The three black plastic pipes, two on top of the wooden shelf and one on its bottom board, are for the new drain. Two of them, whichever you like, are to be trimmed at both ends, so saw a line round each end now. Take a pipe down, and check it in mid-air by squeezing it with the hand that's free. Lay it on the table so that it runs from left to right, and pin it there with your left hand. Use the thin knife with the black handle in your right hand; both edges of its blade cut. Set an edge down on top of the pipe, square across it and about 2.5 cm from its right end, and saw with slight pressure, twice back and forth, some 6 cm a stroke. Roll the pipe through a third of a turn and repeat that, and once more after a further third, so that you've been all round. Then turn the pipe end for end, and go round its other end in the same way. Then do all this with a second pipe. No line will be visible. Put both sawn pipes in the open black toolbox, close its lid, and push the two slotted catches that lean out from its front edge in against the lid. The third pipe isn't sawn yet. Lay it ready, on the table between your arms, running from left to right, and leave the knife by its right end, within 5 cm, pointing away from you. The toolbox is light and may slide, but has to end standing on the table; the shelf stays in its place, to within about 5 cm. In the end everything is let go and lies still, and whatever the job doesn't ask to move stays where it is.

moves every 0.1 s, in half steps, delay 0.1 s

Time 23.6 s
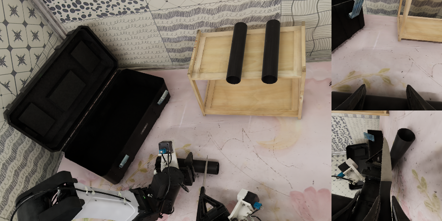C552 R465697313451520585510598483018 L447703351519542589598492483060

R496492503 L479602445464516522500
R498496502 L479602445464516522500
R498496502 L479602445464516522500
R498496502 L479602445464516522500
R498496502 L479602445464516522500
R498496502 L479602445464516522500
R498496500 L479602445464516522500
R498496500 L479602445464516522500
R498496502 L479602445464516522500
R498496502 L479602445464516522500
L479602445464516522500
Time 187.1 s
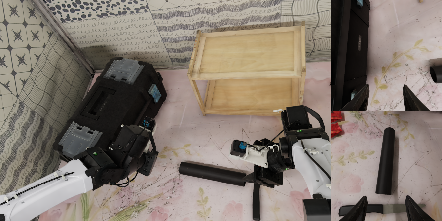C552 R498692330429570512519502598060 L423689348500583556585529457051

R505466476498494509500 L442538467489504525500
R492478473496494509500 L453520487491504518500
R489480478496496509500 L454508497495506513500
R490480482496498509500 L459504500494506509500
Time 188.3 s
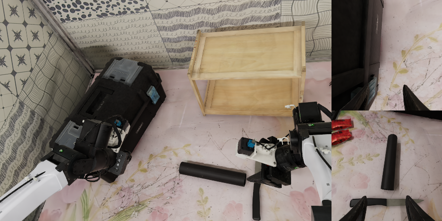C552 R498687327426566510516503599060 L405687350506589546589516456051

L504510497488512492500
L505510497491512496500
L507512496494510499500
L507512496494508501500
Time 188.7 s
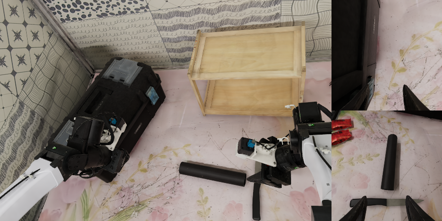C552 R498687327426566510516503599060 L404686350513590542588509454051

L507512496496508503500
L507512496496506503500
L507512496496506503500
L522510487497506505500
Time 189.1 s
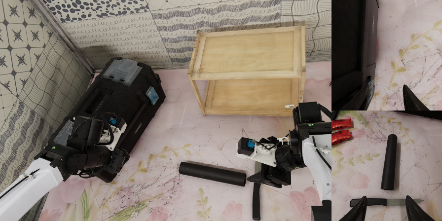C552 R498687327426566510516503599060 L404686350513590542588509453051

L536510478499506506500
L547492462505504503500
L550472447508502498500
L535436430515500485500
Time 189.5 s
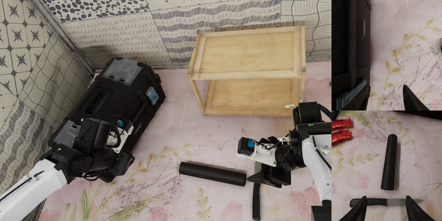C552 R498687327426566510516503599060 L410686348513589543585512449051

L520406418521500471500
L507390413523502463500
L504394407521504461500
L503444432507504476500
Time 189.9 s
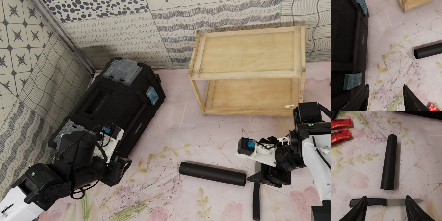C552 R498687328426566510516503599060 L414667337529578556585507447051

L504486460498500488500
L503512485491498498500
L505516493492498500500
L505510493
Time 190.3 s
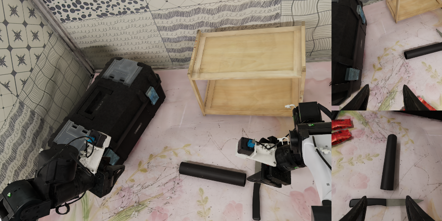C552 R498687328426566510516503599060 L414662331535573558584502446051

L505508493
L505506495
L503506495
L502506498
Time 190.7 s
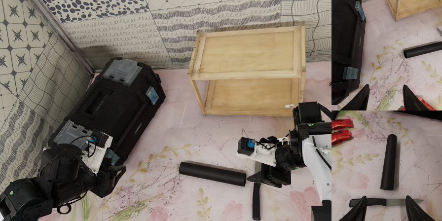C552 R498687328426566510516503599060 L414662330535574557585501447051

L502504498
L502504498
L500504498
L500506498
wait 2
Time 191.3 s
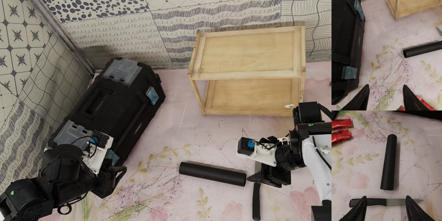C552 R498687328426566510516503599060 L414663330535574557585501447051

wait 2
L501488494504502497500
L502480489505502495500
L501474485505502493500
L500476488505500493500
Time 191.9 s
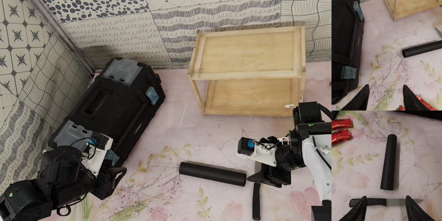C552 R499687328426566510516503599060 L415662329537573557584500446051

L500476490505500493500
L500474492505500493500
L500472492505500493500
L501470494505498493500
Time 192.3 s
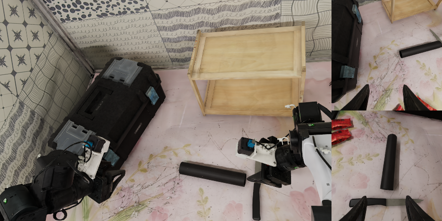C552 R499688328426567510516503599060 L415660327539572558583499445051

L501474496505498495500
L500474500505498495500
L497478505505496497500
L497478507505496497500
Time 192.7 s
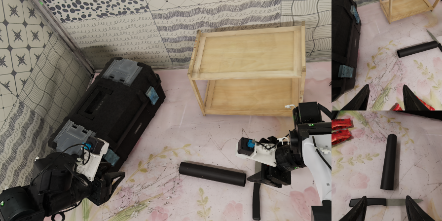C552 R499688328426567510516503599060 L415659325541571557583497444051

L497480507505496497500
L497480507505496497500
L497482505
L497488505
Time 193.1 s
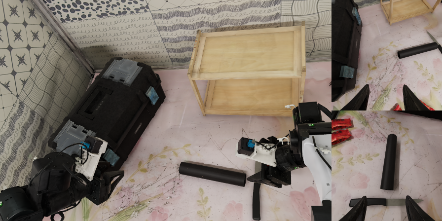C552 R499688328426567510516503599060 L415658326541570559583497445051

L498494502
hold
hold
hold
